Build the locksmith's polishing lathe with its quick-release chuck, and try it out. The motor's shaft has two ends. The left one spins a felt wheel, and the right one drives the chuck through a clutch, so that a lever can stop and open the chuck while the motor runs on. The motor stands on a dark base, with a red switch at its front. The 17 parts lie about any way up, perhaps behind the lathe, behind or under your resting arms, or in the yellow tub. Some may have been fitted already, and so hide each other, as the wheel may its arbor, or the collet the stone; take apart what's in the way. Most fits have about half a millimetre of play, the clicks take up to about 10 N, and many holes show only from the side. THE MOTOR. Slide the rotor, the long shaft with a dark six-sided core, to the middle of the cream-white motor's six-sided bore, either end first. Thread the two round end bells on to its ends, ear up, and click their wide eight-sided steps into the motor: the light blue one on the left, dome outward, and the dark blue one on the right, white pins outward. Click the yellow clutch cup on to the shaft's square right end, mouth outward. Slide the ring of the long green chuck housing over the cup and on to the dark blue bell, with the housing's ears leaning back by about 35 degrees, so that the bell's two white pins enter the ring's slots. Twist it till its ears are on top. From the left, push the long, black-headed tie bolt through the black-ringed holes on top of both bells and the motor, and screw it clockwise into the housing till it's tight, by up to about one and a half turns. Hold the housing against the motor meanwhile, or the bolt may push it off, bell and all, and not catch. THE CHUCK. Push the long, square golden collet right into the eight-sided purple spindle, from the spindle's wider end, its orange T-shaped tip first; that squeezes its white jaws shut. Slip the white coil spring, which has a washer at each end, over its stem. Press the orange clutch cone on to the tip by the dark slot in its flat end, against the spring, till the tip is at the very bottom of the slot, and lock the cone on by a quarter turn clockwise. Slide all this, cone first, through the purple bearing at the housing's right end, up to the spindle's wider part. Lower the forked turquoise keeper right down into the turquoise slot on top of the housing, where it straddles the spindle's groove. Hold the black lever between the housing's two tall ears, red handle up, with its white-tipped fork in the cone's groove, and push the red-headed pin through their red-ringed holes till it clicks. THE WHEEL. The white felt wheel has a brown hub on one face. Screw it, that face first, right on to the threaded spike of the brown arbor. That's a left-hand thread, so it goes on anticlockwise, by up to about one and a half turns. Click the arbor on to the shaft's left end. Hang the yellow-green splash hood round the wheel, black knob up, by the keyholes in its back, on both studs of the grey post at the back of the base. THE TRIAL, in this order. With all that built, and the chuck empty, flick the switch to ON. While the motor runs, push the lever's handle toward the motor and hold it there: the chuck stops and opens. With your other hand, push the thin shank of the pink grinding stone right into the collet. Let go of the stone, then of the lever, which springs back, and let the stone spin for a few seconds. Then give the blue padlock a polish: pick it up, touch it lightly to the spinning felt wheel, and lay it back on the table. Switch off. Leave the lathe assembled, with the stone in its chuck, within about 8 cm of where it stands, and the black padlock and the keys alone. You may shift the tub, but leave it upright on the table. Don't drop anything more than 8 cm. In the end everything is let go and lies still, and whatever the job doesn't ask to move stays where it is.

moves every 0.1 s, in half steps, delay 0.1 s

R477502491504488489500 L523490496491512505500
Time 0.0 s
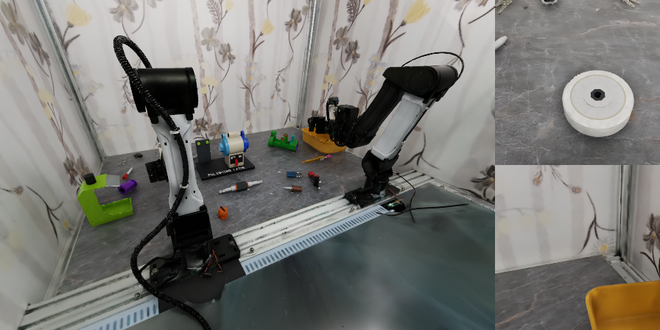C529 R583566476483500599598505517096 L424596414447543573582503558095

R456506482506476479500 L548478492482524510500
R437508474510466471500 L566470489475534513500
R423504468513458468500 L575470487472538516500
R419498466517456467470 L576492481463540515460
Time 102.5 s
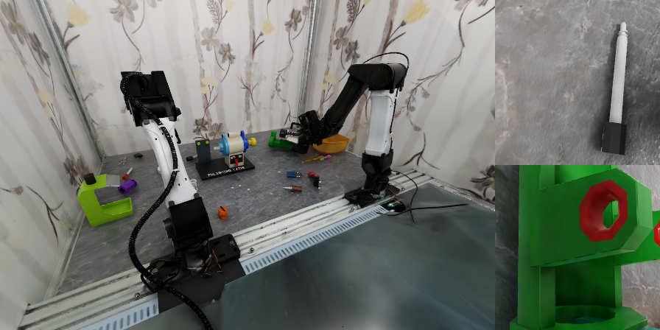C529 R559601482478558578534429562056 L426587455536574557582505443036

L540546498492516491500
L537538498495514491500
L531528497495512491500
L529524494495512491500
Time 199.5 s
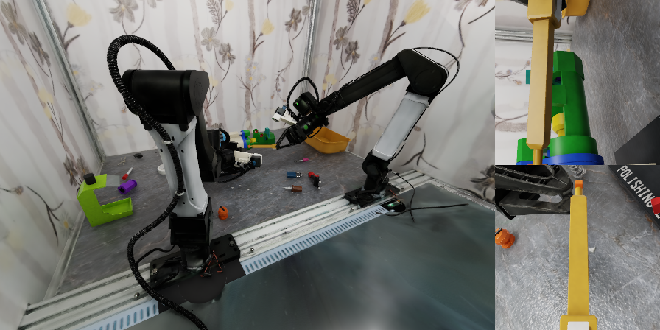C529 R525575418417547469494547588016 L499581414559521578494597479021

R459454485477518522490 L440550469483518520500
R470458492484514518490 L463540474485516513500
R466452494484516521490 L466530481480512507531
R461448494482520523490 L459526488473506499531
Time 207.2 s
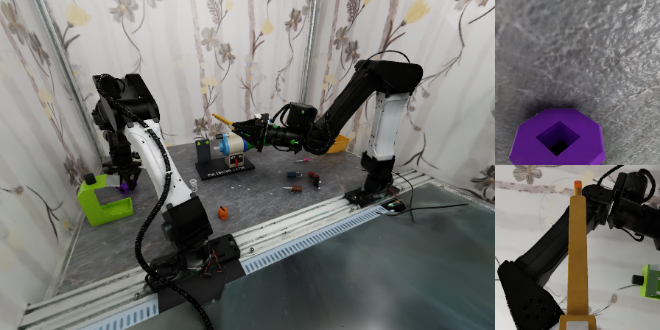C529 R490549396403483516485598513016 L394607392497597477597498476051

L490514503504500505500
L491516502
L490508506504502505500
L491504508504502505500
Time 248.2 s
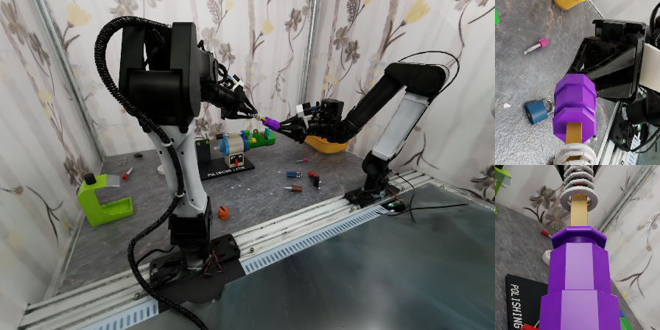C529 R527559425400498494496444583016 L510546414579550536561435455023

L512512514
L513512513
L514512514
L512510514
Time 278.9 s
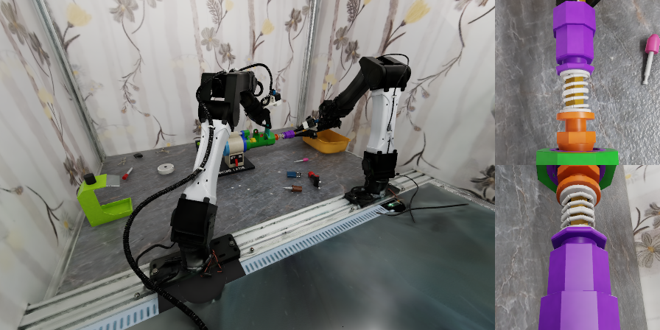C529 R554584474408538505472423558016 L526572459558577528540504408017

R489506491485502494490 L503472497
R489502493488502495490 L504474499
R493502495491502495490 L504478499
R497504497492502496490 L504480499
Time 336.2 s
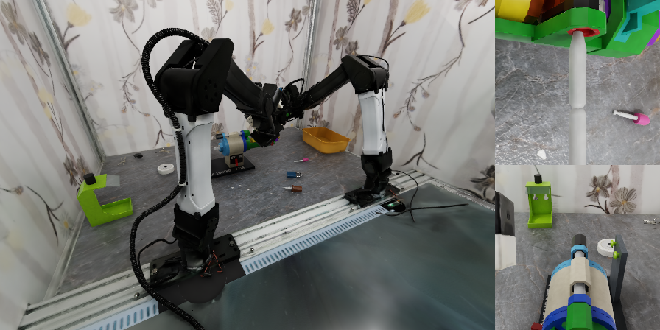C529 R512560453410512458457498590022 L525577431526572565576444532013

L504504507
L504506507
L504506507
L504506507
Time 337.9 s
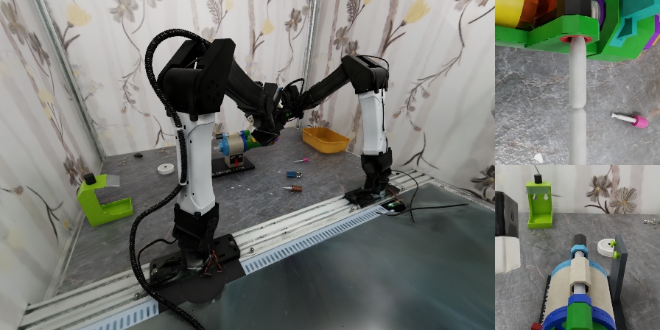C529 R512560453410512458457498590022 L525577432525572565576444532013

L495500512
L494500515
L494500515
L496500511
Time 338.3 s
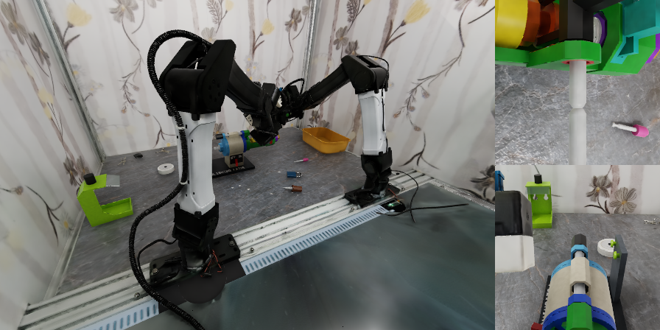C529 R512560454410511458457498590022 L524578434525571565576444533013

L496500514
L494500515
L496500514
L496500511
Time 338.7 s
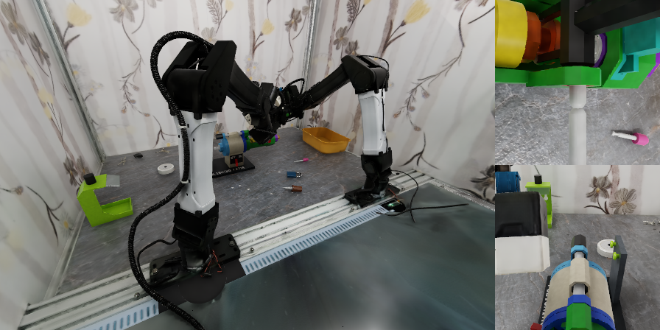C529 R512560454410511458457498590022 L523577437524571566576444533013

L497500513
L497500513
L496500514
L496500514
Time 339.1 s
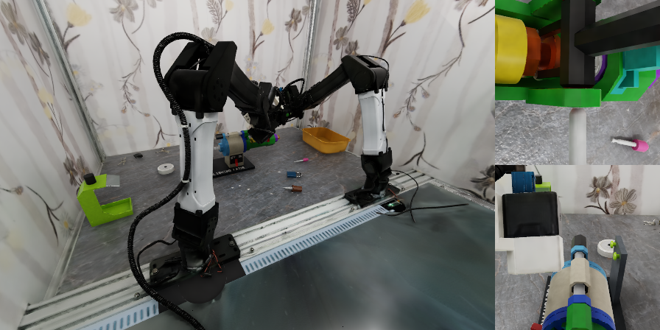C529 R512559454410511458457498590022 L522577439524571566576444533013

L497500513
L496502514
L494502518
L494502521
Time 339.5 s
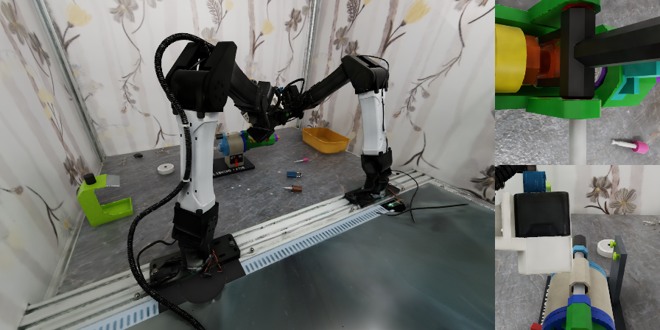C529 R512559454410511458457498590022 L521577441525572565576444533013

L494502521
L495502519
L494502518
L495502519
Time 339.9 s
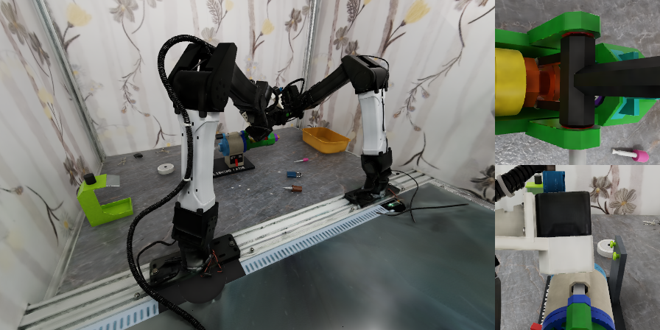C529 R512559454410511458457498590022 L520577443525572565576444533013

L495502519
L496502517
L499502511
L501502507
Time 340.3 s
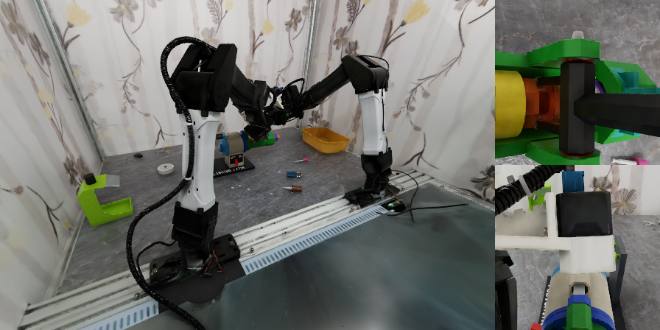C529 R512559454410511458457498590022 L519577446525572565576444533013

L503502503
L501502504
L501502504
L501502504
L503502503
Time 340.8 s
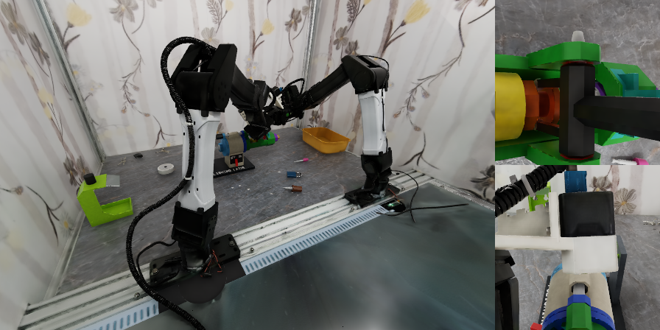C529 R512559454410511458457498590022 L519577446525572565576444533013

L503502503
L503504503
L488490517507494499490
L476476530514488501490
L463464544521484503490
L452450555528478505490
L452452555528478505490
L454452554528478505490
L468464540521484503490
L479476525513490503490
L493490511506496501490
L505502496500502500490
R500500500500500500515 L503502497500500500515
R500500500500500500515 L502502499500500500515
R500500500500500500513 L502500499500500500513
L501502494
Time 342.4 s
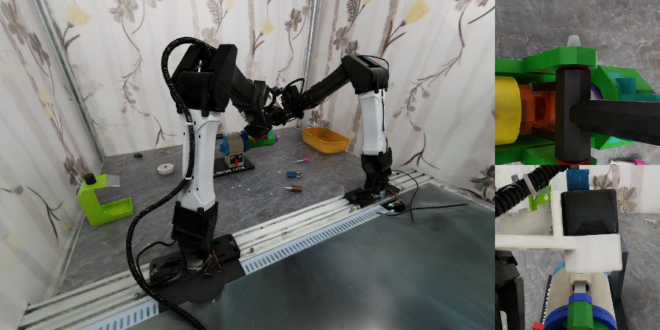C529 R512560453410512458457500590035 L519577446526571565576443532026

L499500493
L499500493
L499500493
L499500493
R528496508503502500500 L486478477497500503500
R556496514503504497500 L475456461495502504500
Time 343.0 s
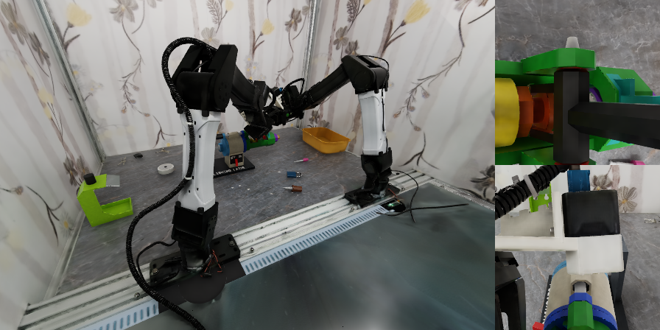C529 R512560453410512458457499590035 L519577446526571565576443532026

R578494516502504496500 L466434447497504503500
R575496487505506491500 L452416452497510505500
R563504445506506485500 L437416462495516509500
R552518412503506479500 L430432470490520513500
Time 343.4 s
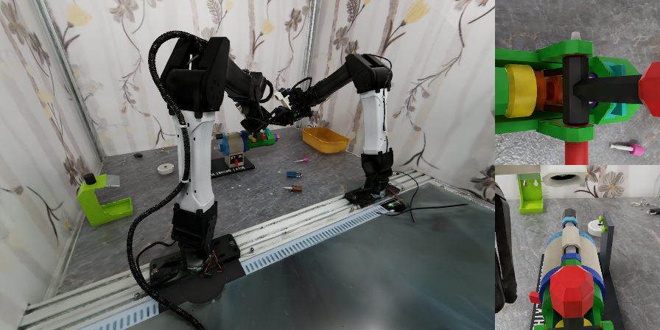C529 R522563457409517463463500593035 L515569442526572564578445531026

R545524408505510475500 L425454469486526517500
R537528417508512475500 L425468461483530517500
R533536421508514472500 L425472461481534518500
R531536428508514472500 L425480461481536518540
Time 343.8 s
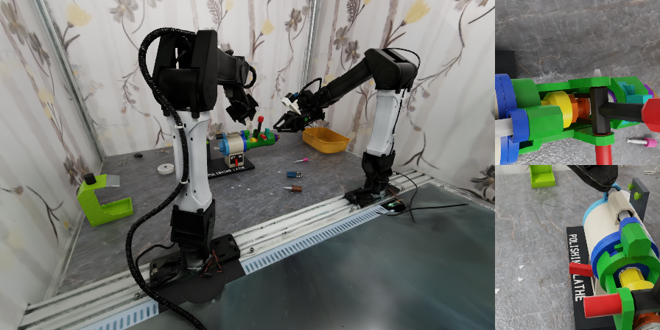C529 R530567443410529468467503595035 L502560441525576559584452526026

R532536432508516472500 L430488462481538518540
R531536435508518472500 L432508463478536518534
R533540433507518471500 L432524463474536519514
R534540435507518471500 L431528464474538519508
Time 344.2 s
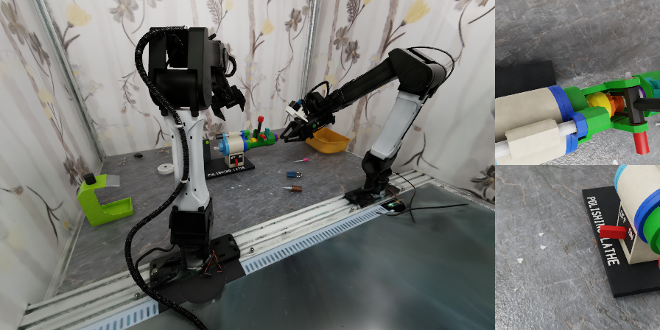C529 R536574429414544476475504597035 L487554439526582552591462514079

R534540438505520472500 L432522465476536518500
R536544436504520471500 L431522464477536516500
R537546435503522469500 L432524463476536515500
R538548437503522469500 L432528463476536515500
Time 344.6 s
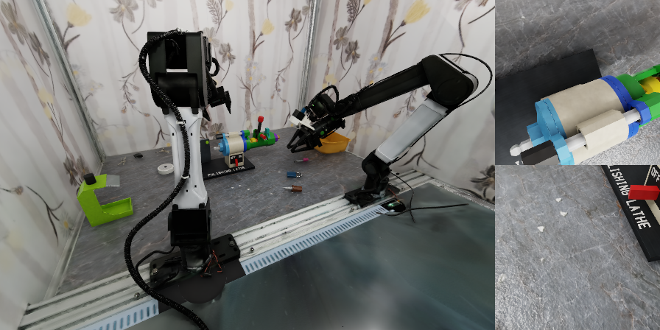C529 R541580417419556484482502598035 L473555438523587543596473503079

R542550439502524467500 L432532463475536513500
R545552439502526467500 L434536461475536513500
R545552442500528466500 L435536463476536512500
R546554443500530466500 L434538461476536512500
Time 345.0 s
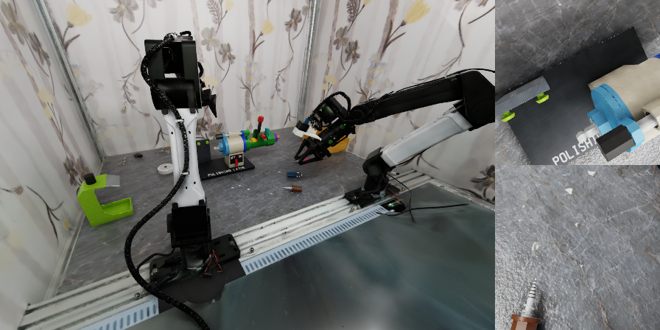C529 R546586404426567490487501599035 L460558437521592534598481491079

R547554447502532465500 L432540463476534512500
R550554451503534466500 L430542462475534513500
R537540479504532476500 L427548462476532515500
R525524508504530486500 L424554462476532518500
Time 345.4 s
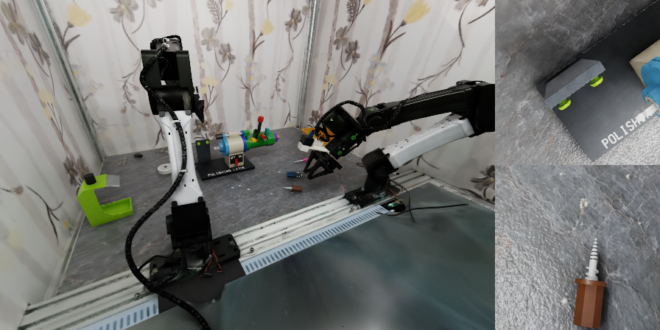C529 R552592391437577494492501600035 L447562435518595526597488477079

R512510524503524495500 L425556461476532518500
R506504516503514497500 L426556465478530518500
R503502510503508500500 L426558468478530518500
R501500507501506502500 L426560468477530516500
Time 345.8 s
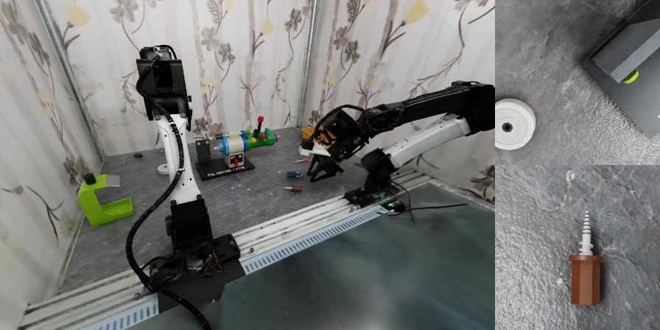C529 R553594394439579501502500600035 L435569433511598518593496464079

R501500504 L427564472476528515500
L430570470475526513500
L439568468475524511500
L459550469480518507500
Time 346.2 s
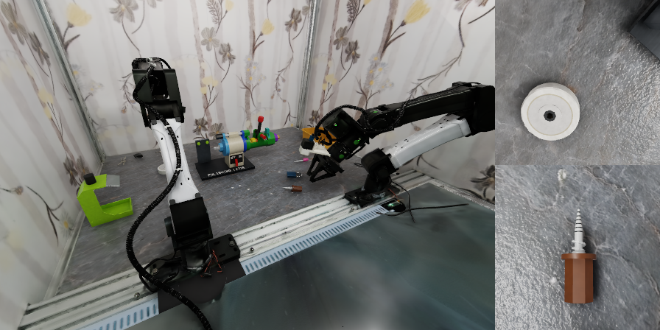C529 R553594394439579502504500600035 L422578431505599510588501452079

L467544476484516506500
L473540481485512504500
L476544481484510503500
L479548478484506500500
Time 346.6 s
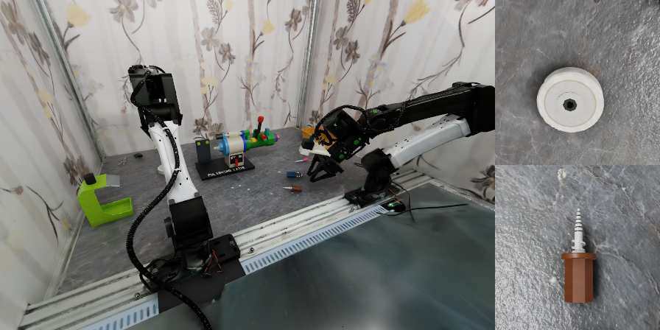C529 R553594394439579502504500600035 L417583431501600507584503446079

L482544478484504500500
L485534479487504500500
L491536476486504499500
L494540477485502497500
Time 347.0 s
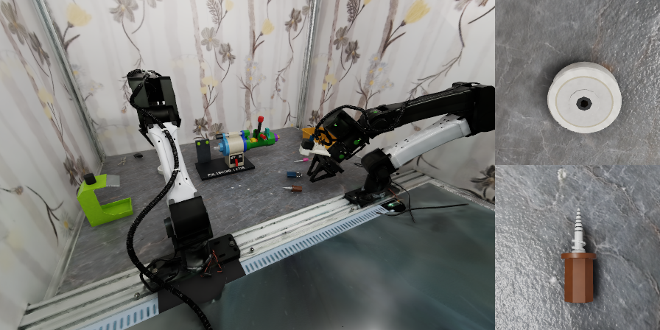C529 R553594394439579502504500600035 L414585431499600507582505443079

L492542475483502496500
L492542475483500496500
L497534474486500496500
L499526477486498496500
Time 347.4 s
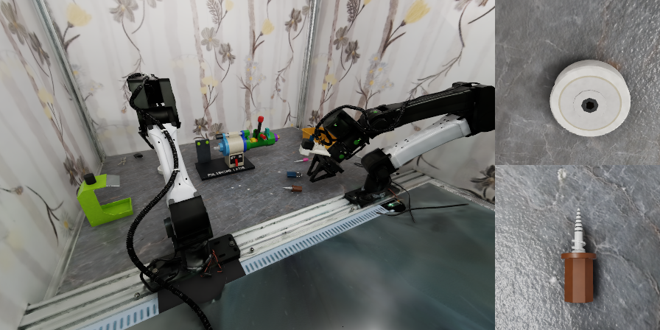C529 R553594394439579502504500600035 L413589431499600505581504441079

L504520476488498495500
L504516476489498496500
L504516476488498495500
L505516475488498495500
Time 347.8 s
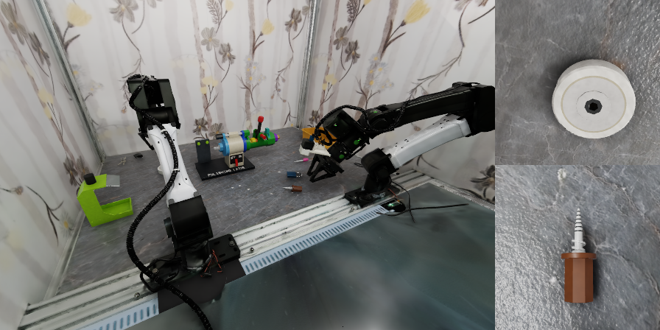C529 R553594394439579502504500600035 L412589431498600505581504441079

L506514476488498495500
L505512481491498495500
L506512485492498496500
L505508491
